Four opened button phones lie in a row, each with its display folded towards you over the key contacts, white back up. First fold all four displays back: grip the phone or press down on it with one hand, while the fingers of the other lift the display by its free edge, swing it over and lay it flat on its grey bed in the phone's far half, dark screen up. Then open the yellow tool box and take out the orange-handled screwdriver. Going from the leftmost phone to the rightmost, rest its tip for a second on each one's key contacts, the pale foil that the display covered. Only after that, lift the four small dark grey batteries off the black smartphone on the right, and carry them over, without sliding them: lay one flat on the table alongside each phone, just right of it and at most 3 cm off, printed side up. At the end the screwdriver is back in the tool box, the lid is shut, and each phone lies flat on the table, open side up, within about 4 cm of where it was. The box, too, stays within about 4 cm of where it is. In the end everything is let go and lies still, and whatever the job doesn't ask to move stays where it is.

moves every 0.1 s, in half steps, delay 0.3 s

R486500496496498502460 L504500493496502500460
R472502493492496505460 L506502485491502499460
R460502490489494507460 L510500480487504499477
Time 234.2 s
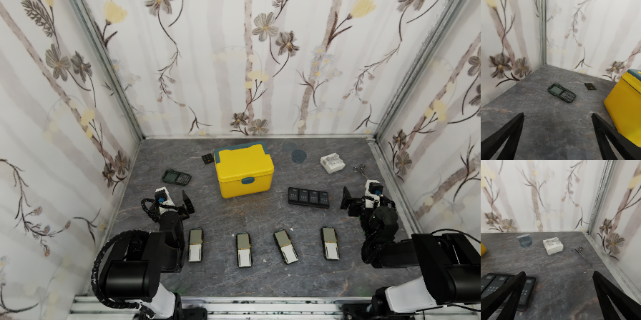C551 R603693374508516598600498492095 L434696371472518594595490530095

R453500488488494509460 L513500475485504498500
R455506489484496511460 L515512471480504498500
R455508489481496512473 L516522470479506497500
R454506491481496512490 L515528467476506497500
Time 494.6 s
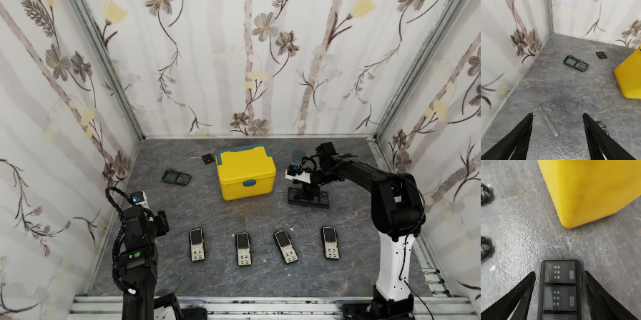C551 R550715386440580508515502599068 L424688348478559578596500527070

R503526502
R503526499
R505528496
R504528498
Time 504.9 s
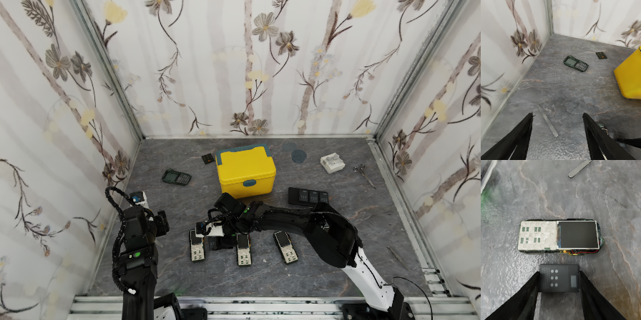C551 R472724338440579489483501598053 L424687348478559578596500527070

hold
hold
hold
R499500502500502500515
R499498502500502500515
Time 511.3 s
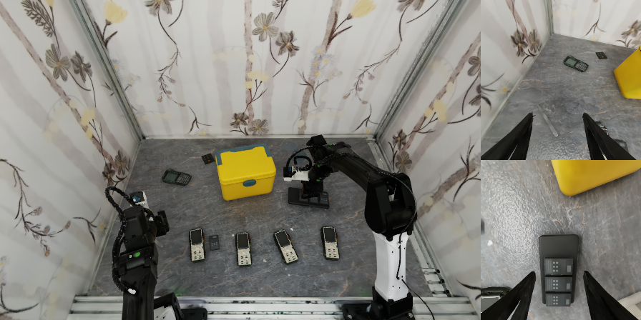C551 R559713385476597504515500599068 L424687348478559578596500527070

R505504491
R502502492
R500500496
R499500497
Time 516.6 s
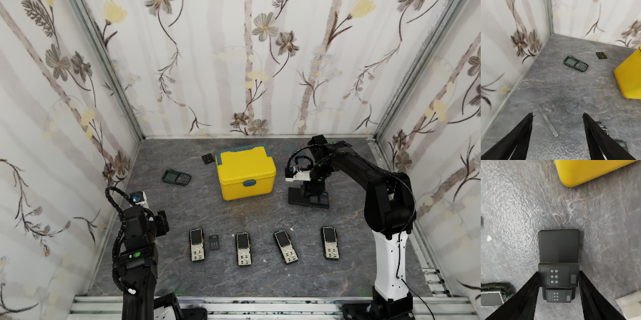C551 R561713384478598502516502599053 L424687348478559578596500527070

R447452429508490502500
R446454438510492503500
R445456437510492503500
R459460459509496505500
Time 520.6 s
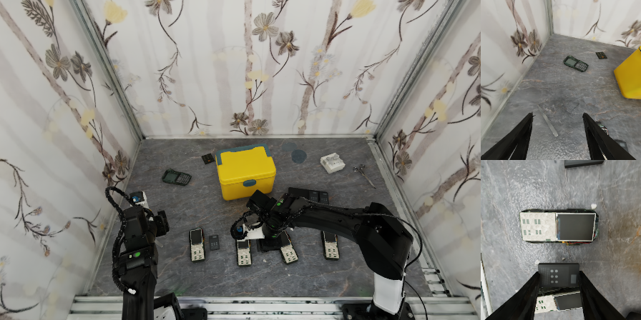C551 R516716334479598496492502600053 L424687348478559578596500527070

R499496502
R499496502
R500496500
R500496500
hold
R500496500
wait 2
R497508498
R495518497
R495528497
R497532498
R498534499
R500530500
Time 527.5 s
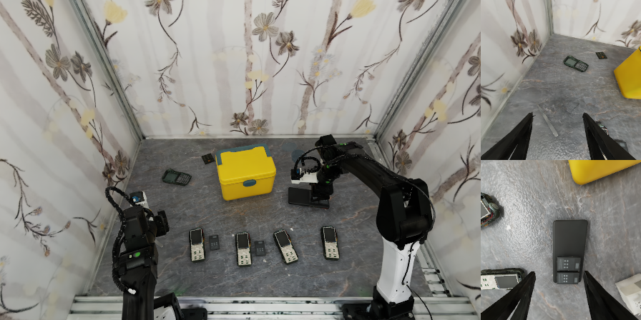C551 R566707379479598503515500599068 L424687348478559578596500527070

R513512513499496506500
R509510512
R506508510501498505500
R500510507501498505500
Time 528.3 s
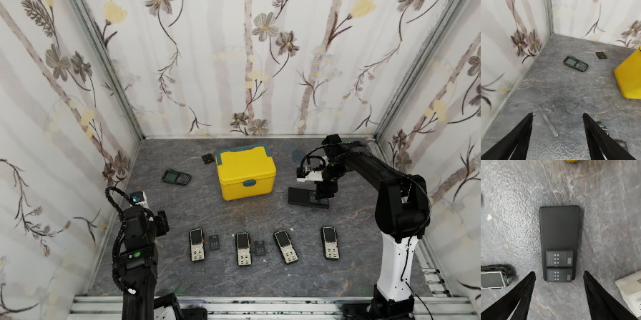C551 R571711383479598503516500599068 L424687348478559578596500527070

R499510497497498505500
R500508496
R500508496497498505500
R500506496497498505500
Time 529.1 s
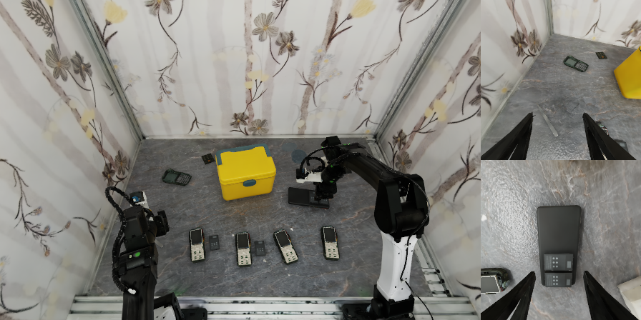C551 R571713383478597503515500599068 L424687348478559578596500527070

hold
hold
R500514500501502498500
R500524500
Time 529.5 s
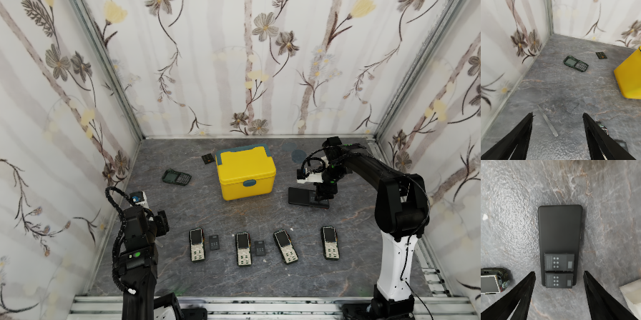C551 R571714383476597502515501599068 L424687348478559578596500527070

R500526500503502499500
R500522504
R498518508505502499500
R498516511505502499500
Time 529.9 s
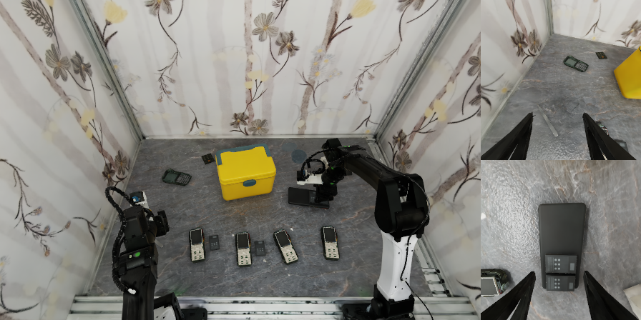C551 R571716382477597502515502599068 L424687348478559578596500527070

R498512511
R500514507
R499516506
R500512504
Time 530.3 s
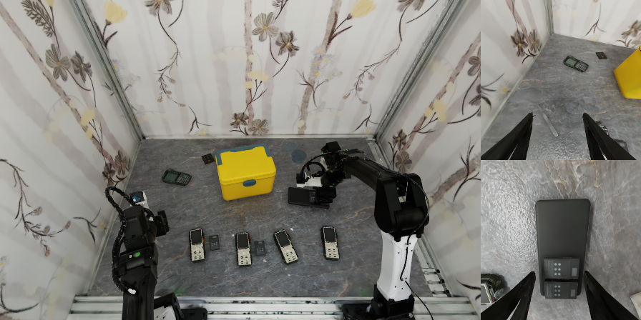C551 R571719382476597503515501599068 L424687348478559578596500527070

R500510504
R500508504
R500504504
R501504503
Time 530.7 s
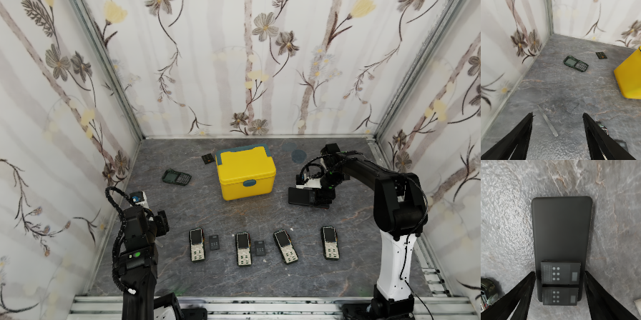C551 R571721382476597503515501599068 L424687348478559578596500527070

R501502503
hold
hold
R499500502501502498495
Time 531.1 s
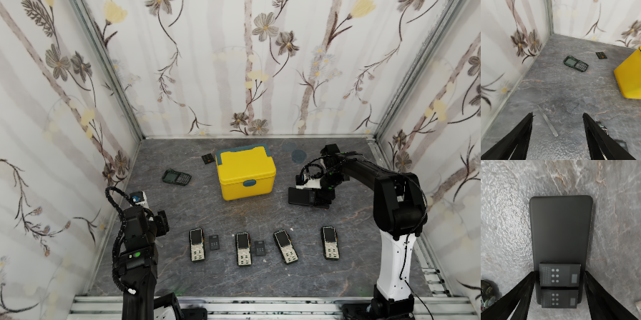C551 R571722383476597503515500599068 L424687348478559578596500527070

R499500502501502498495
R502500501501502498494
R502500501501502498494
R503500502501502498494
R502498501501502498494
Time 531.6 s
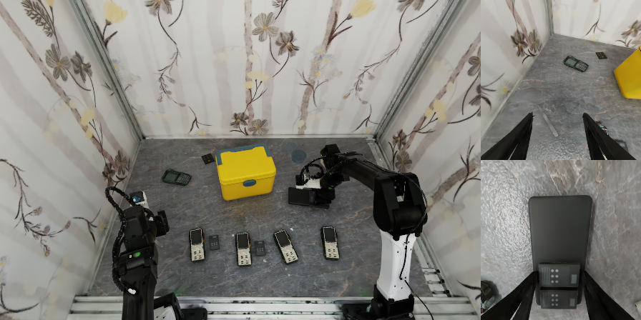C551 R571722383476597504515500599063 L424687348478559578596500527070

R503498502501502498494
R503498502501500498494
R503498502501500498494
R501498503501500498495
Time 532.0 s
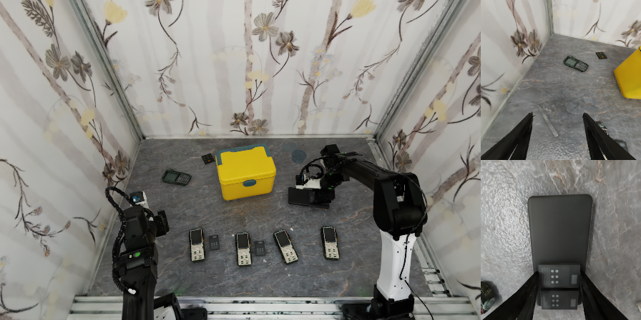C551 R571723383476597504516500599055 L424687348478559578596500527070

R501498503501500498495
R503476502501500498507
R502454504
R501432503
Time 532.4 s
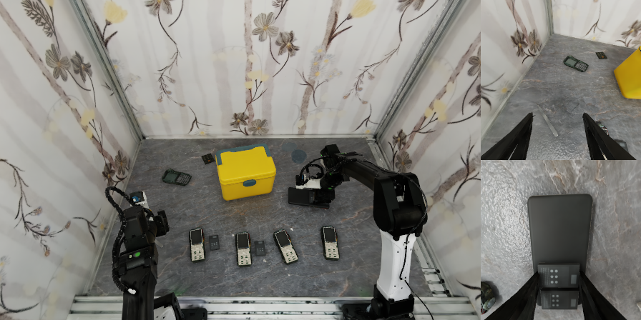C551 R571723383476597504516500599054 L424687348478559578596500527070

R497414501
R497412498
R497412493
R489422475501494503500
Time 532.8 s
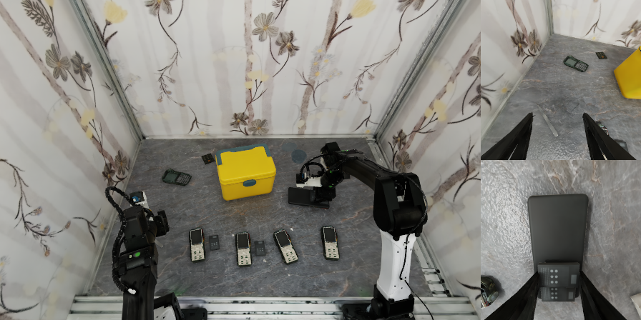C551 R572720383478598503516500599054 L424687348478559578596500527070

R479434457501488503500
R470442433501480503500
R458452414500474504500
R454458410500470504500
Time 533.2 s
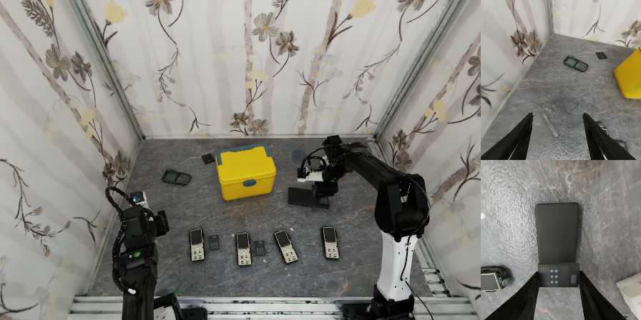C551 R572712383479598503516500599054 L424687348478559578596500527070

R453464411500468504500
R455470412501468505500
R454474410501468505500
R465476435501474505500
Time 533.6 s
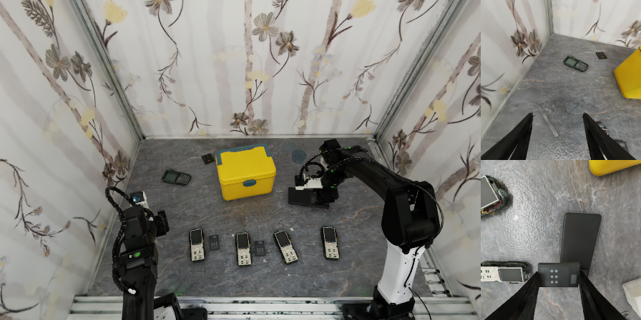C551 R567707372479598500506501600054 L424687348478559578596500527070

R461478440503474507500
R460484434503474507500
R455488415500468507500
R462484438503474507500
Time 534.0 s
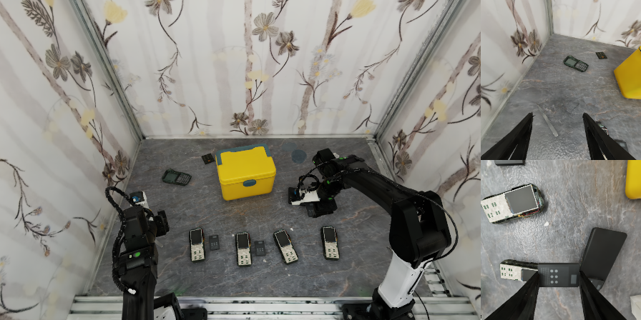C551 R562706360480598496493502600054 L424687348478559578596500527070

R465490446504476509500
R466500447504478509500
R466506440502476508500
R469498458504480509500
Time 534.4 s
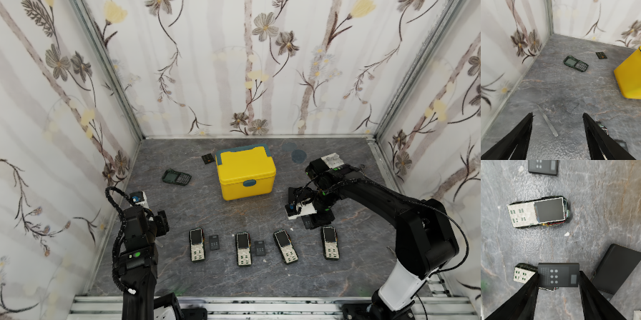C551 R557707349481598493481503598054 L424687348478559578596500527070

R476500478506486510500
R479506488506490510500
R481512484504492509500
R480506486502492508500
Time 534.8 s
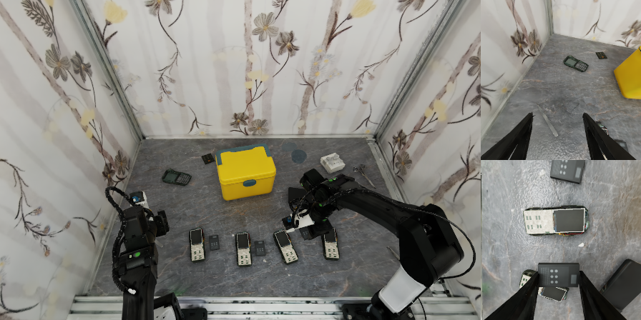C551 R554710342482598491473504596054 L424687348478559578596500527070

R482504491504494509500
R483502497504494509500
R485506494502496508500
R485506494500496507500
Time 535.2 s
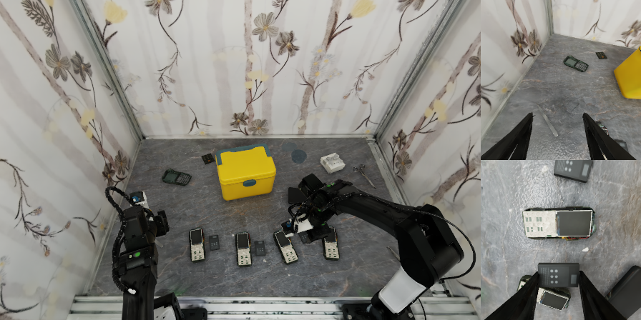C551 R553713340481598491471503596054 L424687348478559578596500527070

R485508494500496507500
R488506493499496506500
R489504491499496506500
R489500491497496505500
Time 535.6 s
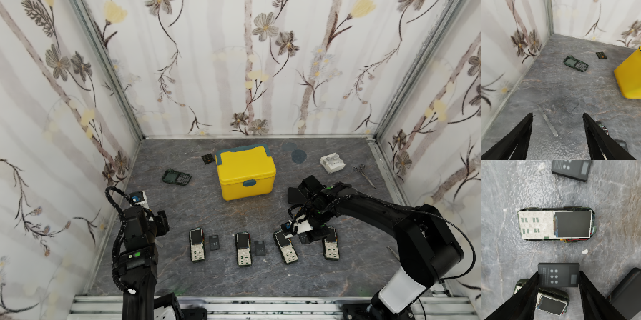C551 R553715340480598493471501596054 L424687348478559578596500527070

R489500491497496505500
R489498491497496505500
R490498489497496505500
R490498489495496504500
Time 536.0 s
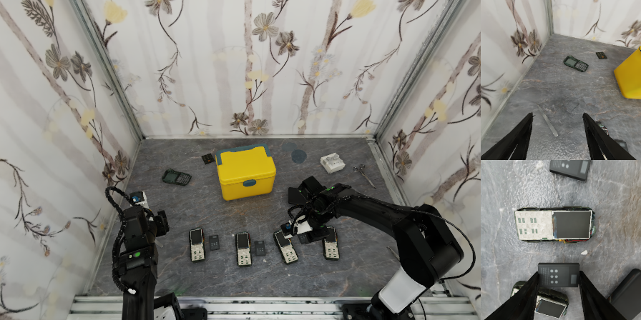C551 R552716341480598494471500596054 L424687348478559578596500527070

R492498490495496504500
R495498492
R498498496
hold
hold
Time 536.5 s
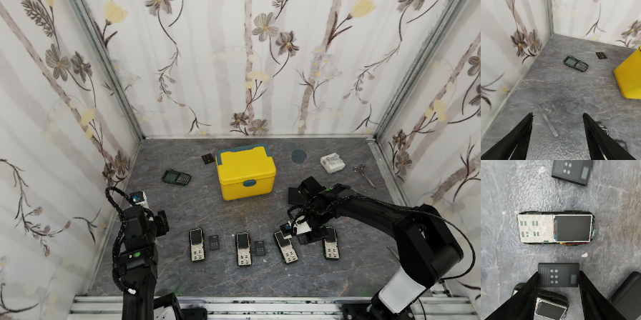C551 R551716340478597493470500595054 L424687348478559578596500527070

hold
hold
hold
R498498503
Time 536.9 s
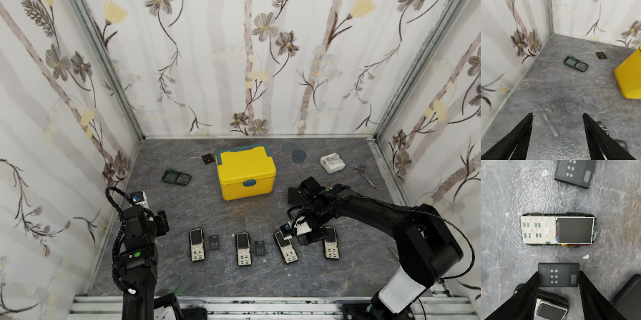C551 R551716339478597491469501595054 L424687348478559578596500527070

R498498503
R498498503
R498498503
R502514501
R503528499
R504530498
R506536494
R505534496
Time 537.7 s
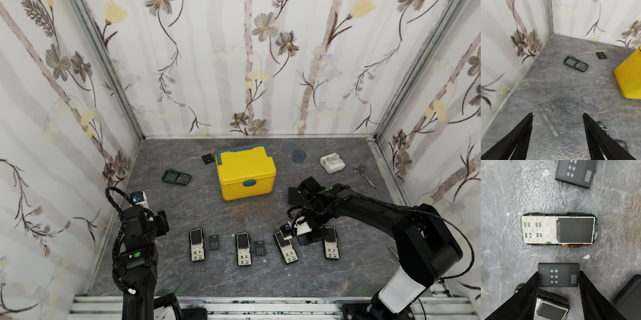C551 R551716339478597491469501595054 L424687348478559578596500527070

R504534498
R501526498
R502524497
R502524497
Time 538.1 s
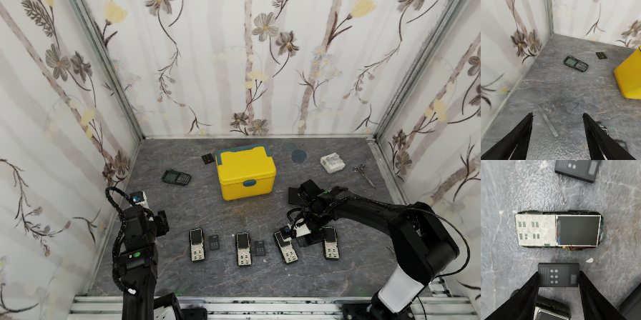C551 R551720339478597491469502595054 L424687348478559578596500527070

R503528495
R504528493
R503526495
R503520495
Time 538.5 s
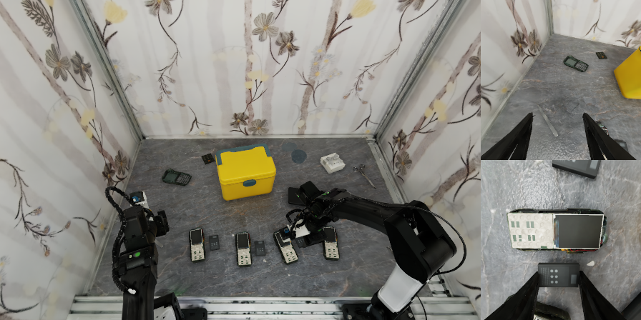C551 R551722339478597492469501595054 L424687348478559578596500527070

R503514495
R504512493
R504512493
R505512491
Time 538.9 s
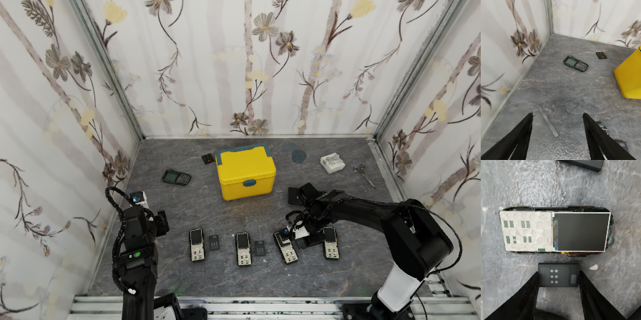C551 R551725340478597492469501595054 L424687348478559578596500527070

R505512491
R504508493
R502504497
hold
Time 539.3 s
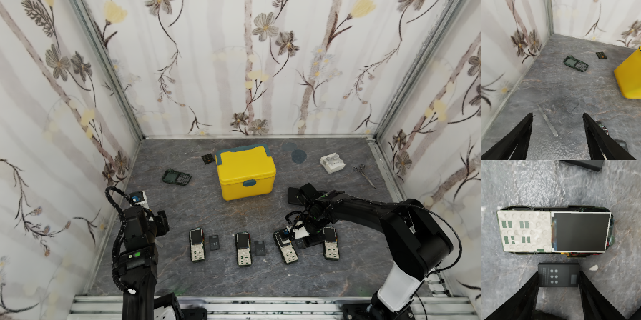C551 R551725339478597492469501595054 L424687348478559578596500527070

hold
hold
R500500500500500500515
R500500500500500500515
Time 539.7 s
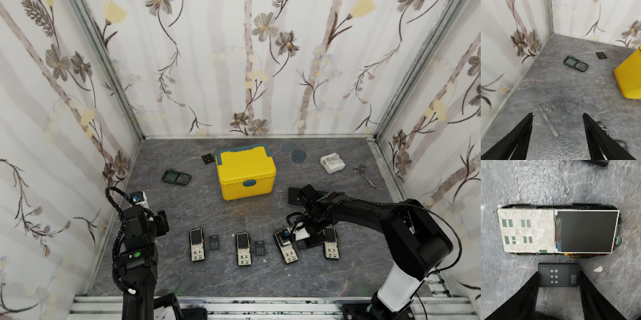C551 R552726339478597492469501595054 L424687348478559578596500527070

R502500501500500500509
hold
hold
hold
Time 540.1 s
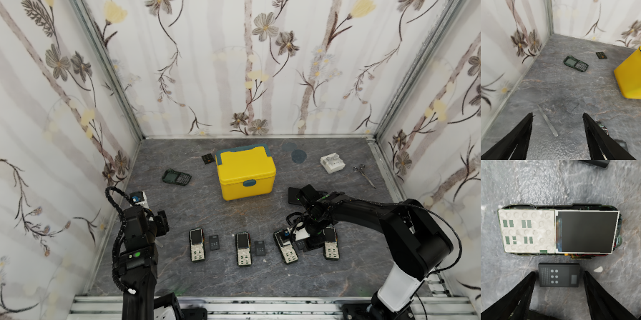C551 R551726339478597491469501595068 L424687348478559578596500527070

R502478501
R502456501
R502436501
R500416504
R499410506
R501418503
R514432511501504498500
